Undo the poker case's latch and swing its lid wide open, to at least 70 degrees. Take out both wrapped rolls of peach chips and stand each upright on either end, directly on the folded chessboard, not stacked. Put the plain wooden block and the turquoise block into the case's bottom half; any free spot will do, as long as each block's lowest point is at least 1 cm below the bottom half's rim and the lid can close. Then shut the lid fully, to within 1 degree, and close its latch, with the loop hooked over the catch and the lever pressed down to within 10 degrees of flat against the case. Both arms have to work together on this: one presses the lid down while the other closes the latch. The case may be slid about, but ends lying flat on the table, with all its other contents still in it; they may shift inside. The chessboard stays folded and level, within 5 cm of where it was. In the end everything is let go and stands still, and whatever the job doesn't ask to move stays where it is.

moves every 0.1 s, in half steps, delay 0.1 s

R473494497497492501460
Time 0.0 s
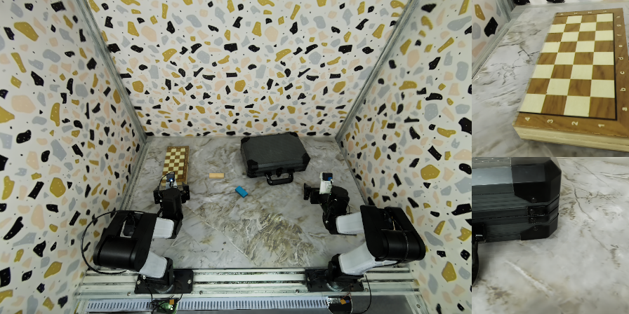C550 R593700379499537593600499502097 L429696372466533588594515530098

R448488495494486501460
R408482498493478500467
R382474505494476501487
R377484520494484501493
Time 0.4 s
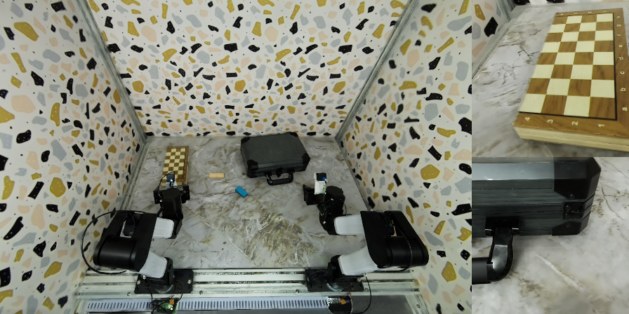C550 R583699378490539591599499512050 L429696372466533588594515530098

R387498531495494504500
R420506532496506502500
R448512528496510502500
R481502521501512503500
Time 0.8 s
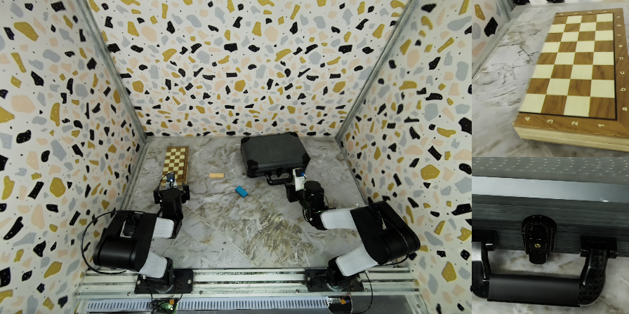C550 R563699381480542589598499522046 L429696372466533588594515530098

R498494518502512504500
R504490512503510502500
R501488510503506502500
R498488511503504502500
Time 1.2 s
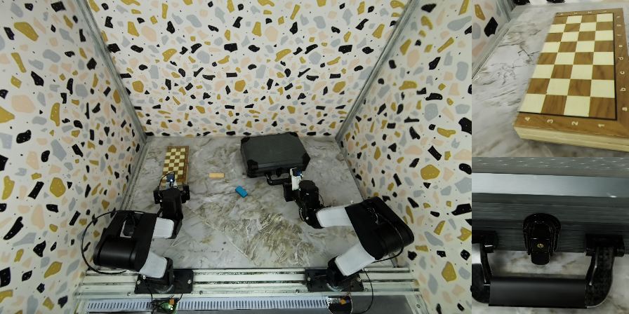C550 R562701382484543589598499518046 L429696372466533588594515530098

R498488511
R497490508
R498496503
hold
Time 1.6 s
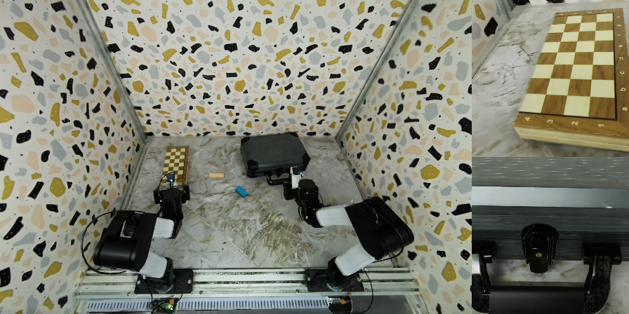C550 R562699383485541590599499517046 L429696372466533588594515530098

hold
hold
R494508517493500500500
R490516534487500499500
R484522547481500497500
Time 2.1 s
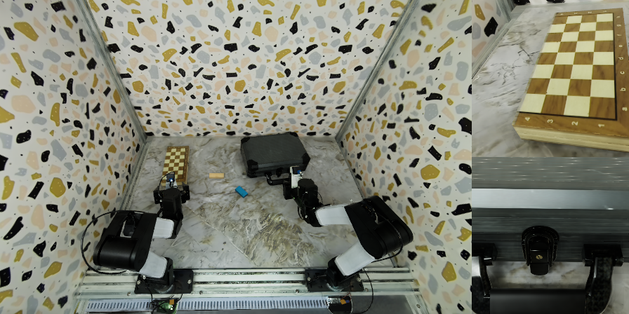C550 R562699385485542589599500516046 L429696372466533588594515530098

R485530545474500495500
R487538542470498495500
R488544537468498494500
R489546531470498495500
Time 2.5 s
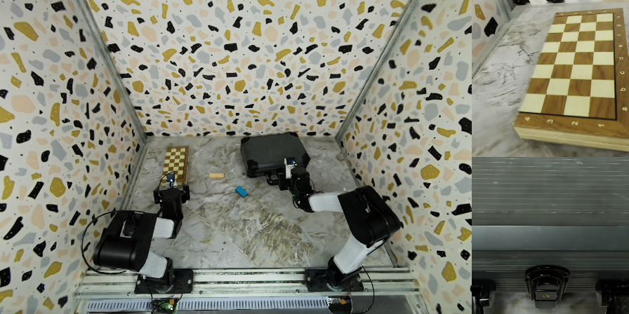C550 R558700395487549586599499516046 L429696372466533588594515530098

R493546526472498496500
R496540517478498498500
R501534513484498499500
R502530511490498501500
